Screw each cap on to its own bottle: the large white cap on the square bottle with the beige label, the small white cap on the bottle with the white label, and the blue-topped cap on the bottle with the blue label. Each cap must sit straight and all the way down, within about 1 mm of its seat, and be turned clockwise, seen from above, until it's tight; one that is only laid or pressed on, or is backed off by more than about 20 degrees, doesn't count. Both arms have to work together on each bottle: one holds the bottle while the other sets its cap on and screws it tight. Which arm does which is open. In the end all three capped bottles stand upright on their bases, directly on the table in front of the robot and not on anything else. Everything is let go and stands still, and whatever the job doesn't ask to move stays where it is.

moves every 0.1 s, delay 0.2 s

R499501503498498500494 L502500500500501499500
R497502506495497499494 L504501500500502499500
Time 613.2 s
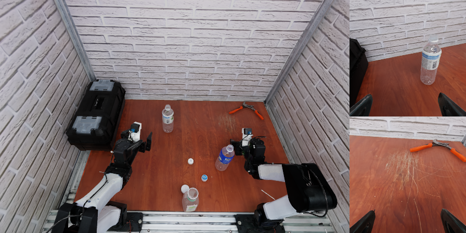C550 R595706384499546589600495503093 L465678376522520595597507476093

R493502513491493499484 L509502500500504498500
R488501519487490499487 L513503499500506496500
R482504518482487499478 L518502499500509495500
R476509512478485499484 L521500498501510494500
R471514504475483498482 L522498498501511493500
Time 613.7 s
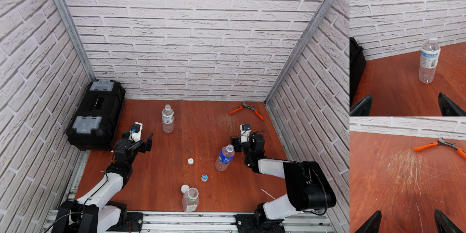C550 R592704390494553584599495510068 L467680376525522594596505473093

R469517498473483498489 L523497497501511492500
R462518492471481497494 L524497497501512492500
R459517488471481496500 L525498497501512492500
R455516482470480493500 L526499496500513492500
R454515476470479490500 L527498496500514492500
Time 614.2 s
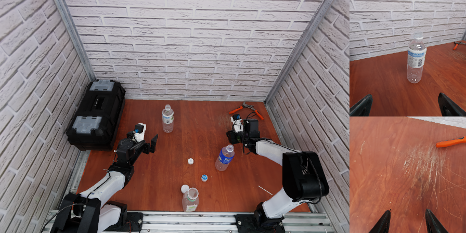C550 R582706395482574565595497530050 L474682375538522590592497462093

R449515466471475485500 L529497495500515492500
R448515458471472480500 L532497495500516491500
R448516441474465472500 L536496494500518490500
R451516429477458467500 L538494494500519489500
R464515413481452466500 L539492494500520490500
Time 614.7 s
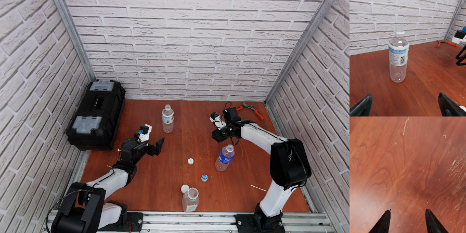C550 R558708388479592534580495560050 L484686373553523581585487448093

R477512407485449467500 L540488495501520490500
R494508406487452474500 L542486495503520491500
R505504405488456479500 L543487494503521491500
R513495416489468488500 L541488492504519493500
R514490429491477494500 L537488493505518494500
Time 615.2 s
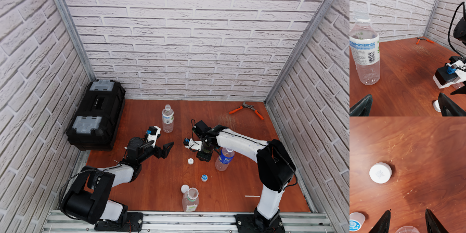C550 R542714354498600509525492596050 L498690371572522566569477432093

R514492448492488498500 L529486494506514495500
R513495460492494499500 L522487497505511496500
R508497473494497499500 L514486498505507497500
R506497482495498499500 L510487500505505497500
R504496487496498499500 L506488501504503497500
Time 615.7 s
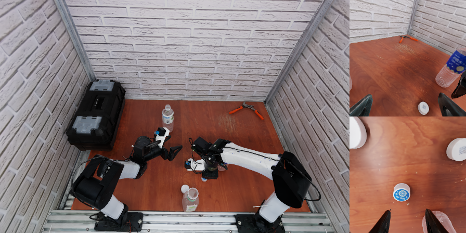C550 R545712336501600503507497600050 L508690368582519554557475422093

R505496489496499499500 L505489502504503497500
R505496489496499499500 L505490502503502498500
R505496489497499499500 L505491502503502498500
R504497491497499499500 L504492502503502498500
R503498493 L503494501
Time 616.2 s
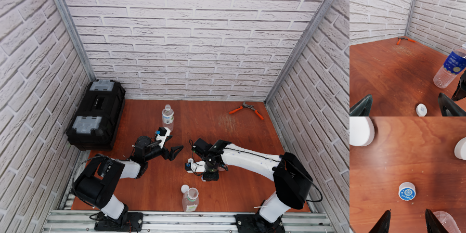C550 R545711335501600501506499600050 L509688368583517553556476421093

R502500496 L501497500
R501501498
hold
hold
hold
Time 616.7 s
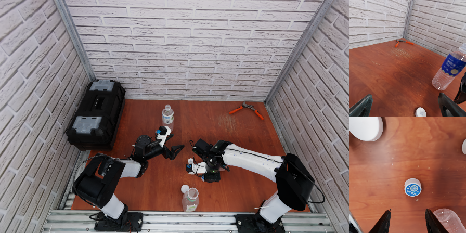C550 R546711333502600499506501600050 L509687368584515552554476419093

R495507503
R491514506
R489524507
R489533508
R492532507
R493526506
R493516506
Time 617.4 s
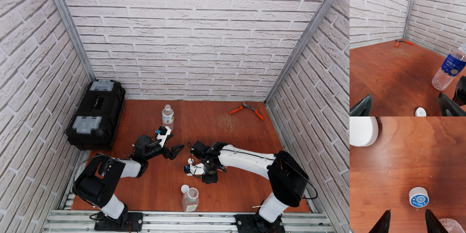C550 R545718333503600497505502600050 L509687368584515552554476419093

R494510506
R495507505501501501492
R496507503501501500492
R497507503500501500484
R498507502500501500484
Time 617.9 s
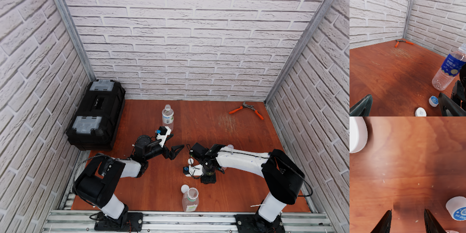C550 R544720334501600499505501600042 L509687368584515552554476419093

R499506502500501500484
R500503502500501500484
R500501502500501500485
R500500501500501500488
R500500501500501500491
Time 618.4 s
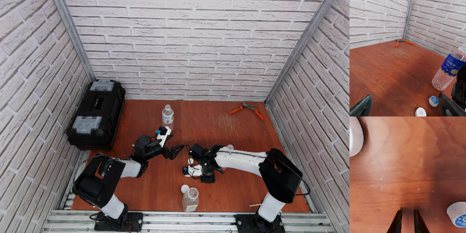C550 R543722335502600499505501600012 L509687368584515552554476419093

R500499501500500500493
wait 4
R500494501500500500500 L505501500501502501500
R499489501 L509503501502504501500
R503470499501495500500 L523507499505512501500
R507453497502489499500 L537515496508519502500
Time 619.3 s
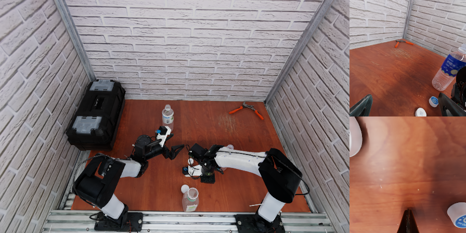C550 R543722335502600499505501600000 L510686369585514552553477419093

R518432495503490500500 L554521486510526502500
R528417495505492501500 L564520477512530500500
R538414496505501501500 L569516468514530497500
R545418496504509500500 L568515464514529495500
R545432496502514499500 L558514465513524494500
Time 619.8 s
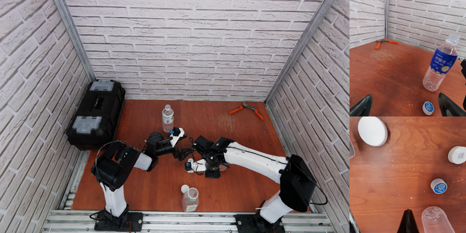C550 R546698335496600504499496600000 L531692365596511526527485405093

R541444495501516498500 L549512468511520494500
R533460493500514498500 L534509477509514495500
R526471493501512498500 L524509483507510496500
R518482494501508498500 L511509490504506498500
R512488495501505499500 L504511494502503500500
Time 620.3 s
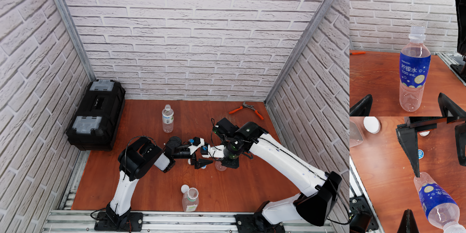C550 R558678337496600508518493598000 L551694354600502501501496400093

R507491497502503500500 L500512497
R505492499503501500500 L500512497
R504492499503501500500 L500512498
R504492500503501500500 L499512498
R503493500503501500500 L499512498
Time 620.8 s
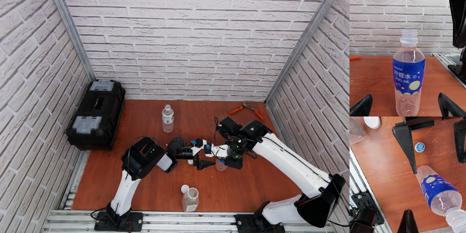C550 R560676335497600506520495598000 L552694353600501499499498400093

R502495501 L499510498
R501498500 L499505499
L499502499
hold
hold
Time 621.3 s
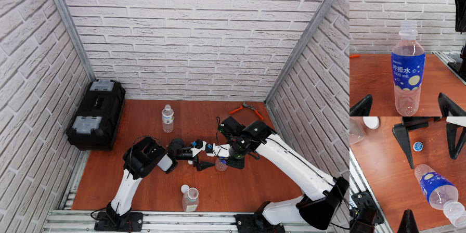C550 R561674335497600508521492597000 L552696352600502498498498400093

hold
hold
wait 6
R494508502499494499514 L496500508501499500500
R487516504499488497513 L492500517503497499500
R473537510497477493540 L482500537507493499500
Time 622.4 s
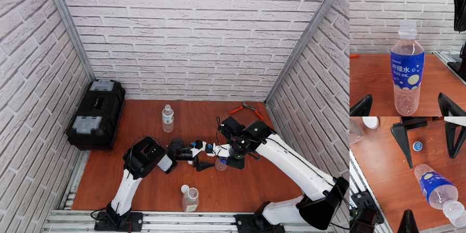C550 R561674335497600509521492597002 L552696352600502498498498400093

R460557514496468489532 L474500555510490498500
R458574523495472490523 L468497568513488498500
R461580531496480494507 L466494572515487498500
R472572535497494500500 L470493561514490498500
R479563535498504504500 L475495550511492499500
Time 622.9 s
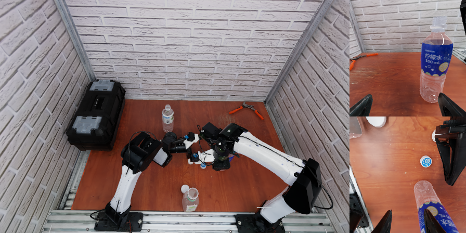C550 R549694340506600501494499600048 L541697373599500512512507401093

R487547529499508506500 L483497534508495499500
R490536521499509506500 L489498524506497500500
R491523509499505505500 L495498514504499500500
R493515501498502503500 L499497508503500500500
R495511496497501502500 L500498506
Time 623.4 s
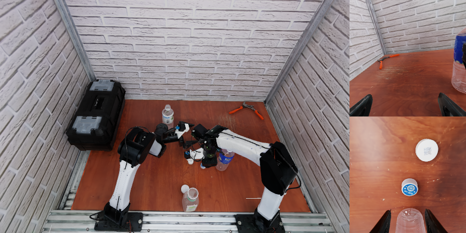C550 R545711352503600501501498600049 L534697386598498520520517404093

R498511494496500501500 L500499505
R499511493496500500500 L500499506
R499511493496500500500 L500499506
R500509494496500499500 L500500505
R500506496 L499501504
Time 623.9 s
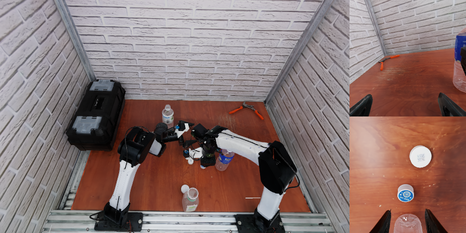C550 R544712352501600501502499600049 L534696387598497519520519404093

R499502497 L499502502
R500500498
hold
hold
hold
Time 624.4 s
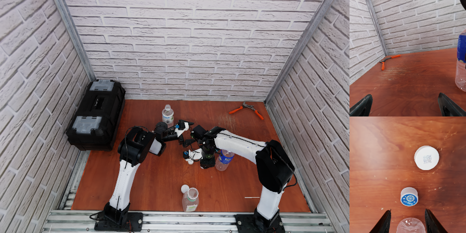C550 R544714351502600499502501600049 L533696388598497520520518404093

R500505500
R499510501
R499518502
R498523503
R498521503
R497517505
R496509506503500502500
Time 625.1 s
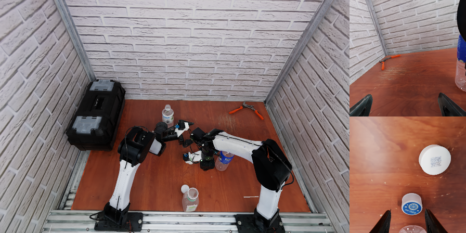C550 R544720350503600497502503600049 L533696388598497520520518404093

R496504505503499502500
R497501504502500501492
R498500504501500501492
R498499503501500501484
R498499503501500501484
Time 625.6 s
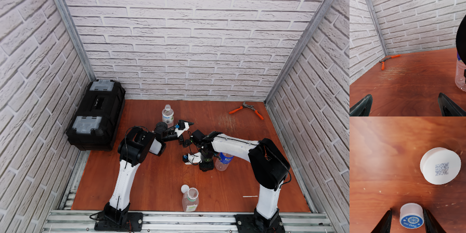C550 R544722351502600498502502600042 L533696388598497520520518404093

R498499503501500501484
R499499503501500501484
R499500502501500500484
R499500502501499500492
R499499502501500500492
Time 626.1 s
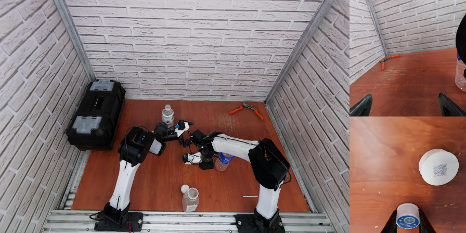C550 R544722351502600498502502600029 L533696388598497520520518404093

R499495502500500500492 L500501500500501500500
R499490502 L500502500500503500500
R500473501502498500490 L504504495500507501500
R503458499502496500490 L507506489499511501500
R509436496505493500490 L515505476496516502500
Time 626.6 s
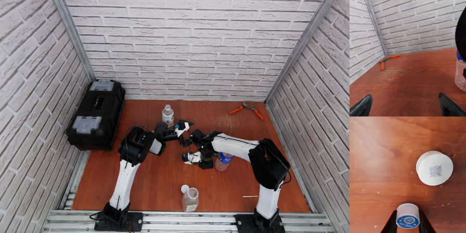C550 R543721352501600499502501600029 L534697388598497518518519403093

R514417495509489500490 L521505465494519502500
R521408493512488500490 L527503455491520503500
R527408490513489500490 L532501447489522503500
R535417487512494500490 L532499445488521503500
R540424487511498500490 L529495447487520503500
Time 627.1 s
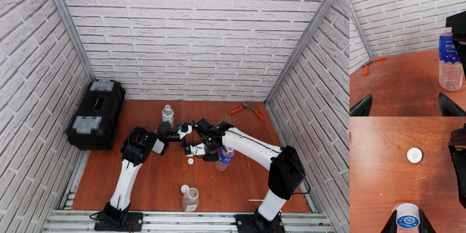C550 R544693353495599512493488599029 L541699377600499497498514401093

R540436489510503501490 L524492454488516503500
R538444491509506502490 L520490459490514503500
R531460492507505501490 L514489469492510502500
R524470493506504501490 L509487477494508502500
R517482495504503499490 L504485486496505501500
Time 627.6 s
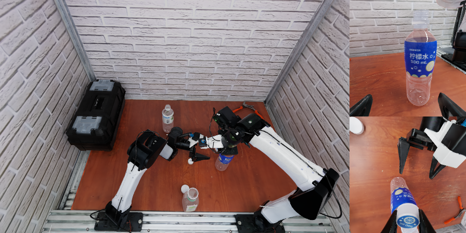C550 R555668349490596525496475597029 L552700360597502476476500403093

R511488496503502499490 L501485491498503500500
R508491498 L501483494
R507491499 L500483495
R507491500503501500490 L500483496
R507491500503501500490 L500483496
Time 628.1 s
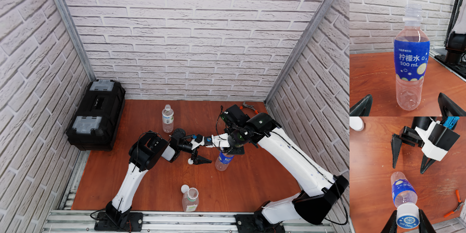C550 R558666348490596525498474597029 L553701357596502473473496404093

R506492500 L500485496
R504493500 L500491497
R502497500 L500500497
L500505497
L500505498
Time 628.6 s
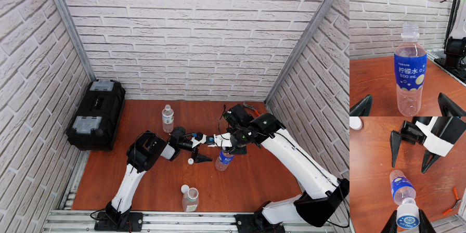C550 R559664348490595528499472596029 L553695357596501473473499404093

L500504499
L500502500
L500502500
L500502500
L500502501
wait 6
L506502497
L512503494
L521504490
L528506490
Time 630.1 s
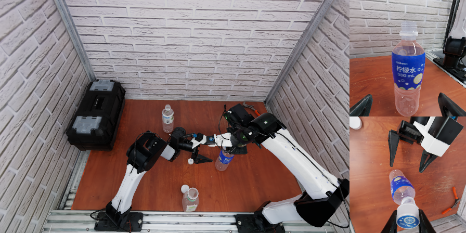C550 R559664348490595528499472596029 L553696355596501471471497404093

L532507493
L533508497500496500500
L527508501500496501500
L523507503499496501500
L514505506499496500500
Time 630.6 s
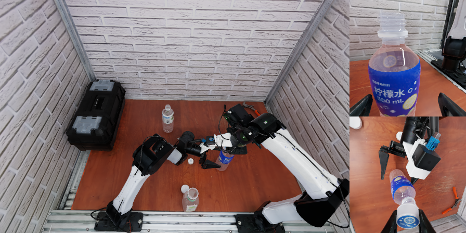C550 R560664348491596528498472596029 L564697349595501469469498405093

L508505507500496500500
L504505508500496500492
L503503507500497500492
L503503507500497500484
L503503506500498500484
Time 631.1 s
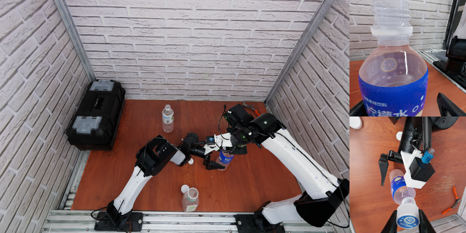C550 R560664348491596528498472596029 L567698349595501470470497405086

L503503505500498500484
L502502503500499500484
L501501501500499500484
L500500501500500500484
L500500501500500500484
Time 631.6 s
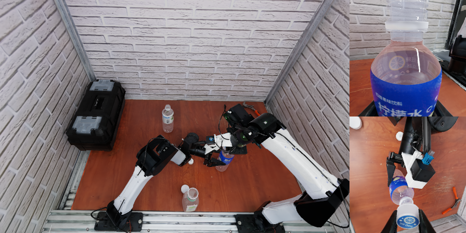C550 R559664348491596528499472596029 L568699350596502472472497404061

L500500501500500500484
L500500500500500500492
L500500499500500500492
R499491498502498502490 L500495499500500500492
R498482497504497505490 L500489499
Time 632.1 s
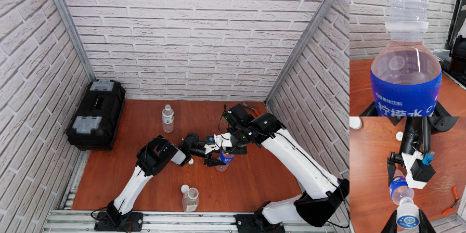C550 R559664348491596528499472596029 L568699350596501472472497404060

R507470503508492504490 L503482518505492501490
R516460510511487504490 L506475537509484503490
R526473518508486499490 L506478549520479504490
R531493521502485493490 L504481553530477504490
R523509515497487491490 L500484543530482503490
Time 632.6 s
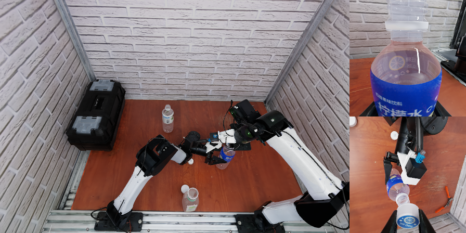C550 R564657353487593535494464593029 L570698356598506481481501402060

R514514512495488492490 L498486532526487503490
R504507505497491496490 L497485518518492501490
R500500499499493499490 L496485511512495501490
R498497497499496501490 L496485507508497500490
R497497497499497501490 L496485506505497500490
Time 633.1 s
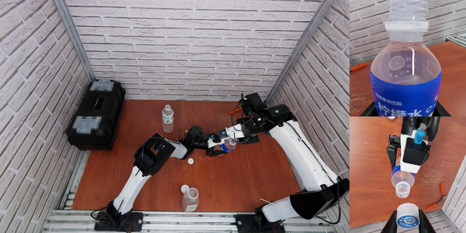C550 R572661359494595531482468593029 L571698367599512498495525403060

R497497497 L496484505504498499490
R497497497 L496484505503498499490
R498497497 L496485503503499499490
R498497498 L498485501503500498490
R499499498 L499489498502501498490
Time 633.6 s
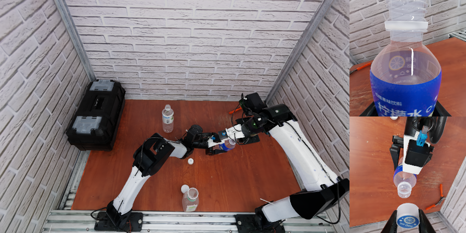C550 R572660358492595531480468593029 L571698369599514501497528404060

L501495497
L501500497
L501501497
L501501497
L501501497
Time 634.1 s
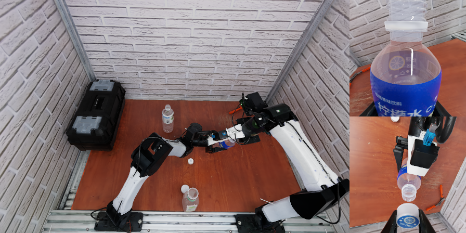C550 R571660358492595530480469593029 L570694369599513502498530405060

L500501497
L500501497
L500502498
L500502498
L500502499
L500502499
L500502500
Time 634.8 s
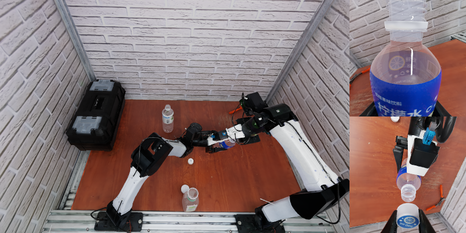C550 R571660358492595530480469593029 L570694369599512501497530405060

L500502500
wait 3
R502504502500501500504
R504509504
R503514506
R502515507501500501490
R499512508
R498509508503499502504
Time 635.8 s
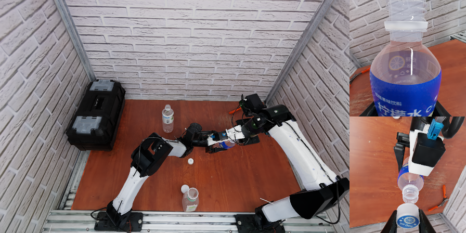C550 R573664358493596528481471594029 L570694369599512501497530405060

R496511509504499502500
R496515509503500502490
R496517509503500501490
R498517507502500501504
R498510505 L501497501
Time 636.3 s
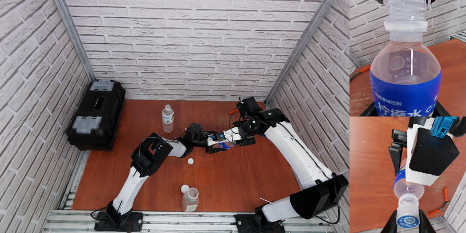C550 R572671361492595529481470593029 L570695368599513501497529404060

R499506504501501501490 L502493502503500498490
R499504501500502501490 L502491502503500497490
R500503500500502501504 L502490501503500497490
R500503500500503501500 L502490501503500497490
R500503500500503501490 L502491500503500497490
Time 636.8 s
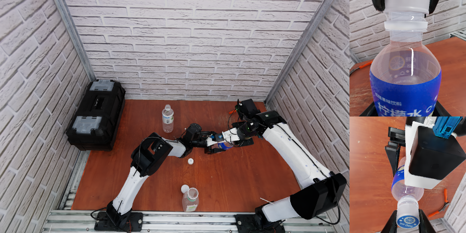C550 R572673363492595530481469593029 L569697369599515502498527404060

R500503499499509503490 L502491500503501497490
R500503499498514505504 L502491500503501497490
R500504499497518506500 L502492499503501497490
R500503499497520507490 L502492499502501498490
R501503499496522507490 L502493499
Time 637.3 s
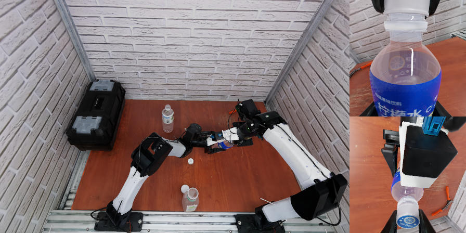C550 R572673363491595531493468594029 L569697370599514503499528404060

R501503499496522507504 L502494499
R501503499495529509500 L501494499
R500503499495536512490 L501495499
R500501498493553517490 L501495499
R501500498491567522504 L501496499
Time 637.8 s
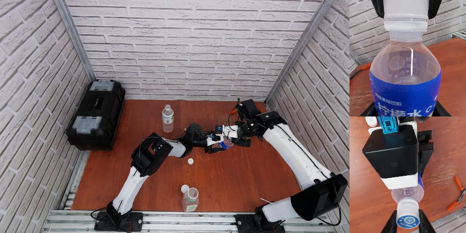C550 R572673363491595531524472593029 L569696370599514503499529404060

R502498498490577526500 L501496499
R503497498490582527490 L501496499
R502497498490577525490 L501497499
R502498499491571523504 L501497499
R503498499494550516500
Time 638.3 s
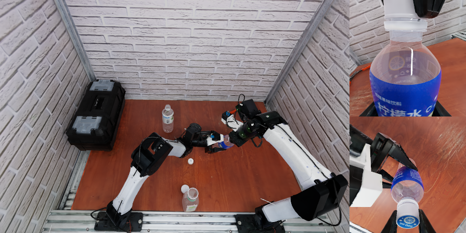C550 R571672362489595530590496543029 L570695370599513502498529404060

R502499499496532509490
R502498502498521506490 L500498503
R502498506500518505490 L500497507503496499490
R502497507501516504504 L500497509503495499490
R502497507501516504500 L500497509503495499490
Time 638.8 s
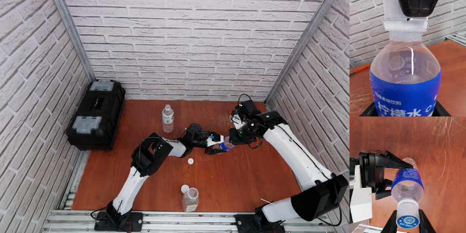C550 R571672360489596527599507514029 L570696367599513496493526404060

R502497507501515504490 L500497509503495499490
R502498507501512503490 L500497508503495499490
R501499506501509503490 L499498507502496500490
R501499505501507502490 L499499505501497500490
R501500504501506502490 L499500504
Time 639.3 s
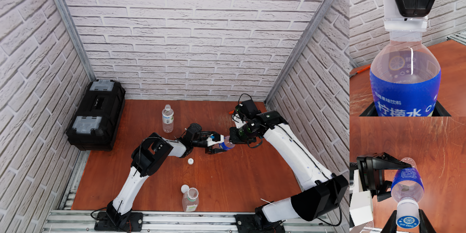C550 R572672361490595529599509506029 L570695368599512499495529404060

R500500503500503501490 L499501502
R500500503
hold
R500500501500499499504 L499501499
L499501498
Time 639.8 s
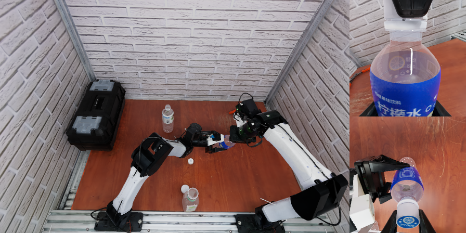C550 R572672362490595529599511500029 L570695370599512502498530405060

R500500500500498499490 L499501497
R500500499501497499490 L499502496498502501490
R500500498501496498504 L499502495497503501490
R500501498500496498500 L499502495497503501490
R500500499500496498500 L499502495498503501490
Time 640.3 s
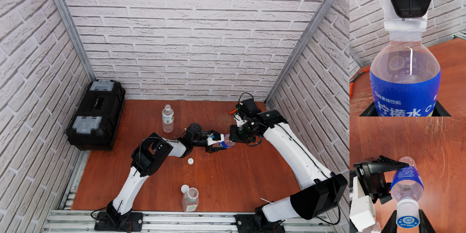C550 R572672362490595530599512497029 L570695370599512503500532405060

R500501499500496498490 L499502496498502501490
R500501499500503501517 L500502496498502501490
R500501499499509503517 L499502497498502501490
R500501498499509503513 L499503497498502501490
R500500495498505502500 L499513496496501503490
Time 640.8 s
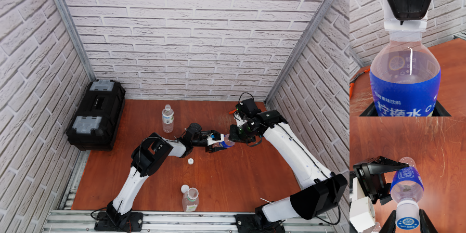C550 R572672363490595531599513494044 L570692370599510503500533406060

R501494492 L499522496494501505490
R501490490 L499522497495501505490
R502478486 L499522497495501505490
R504466483 L499520498496500504490
R498463476498486496500 L504516508486497500490
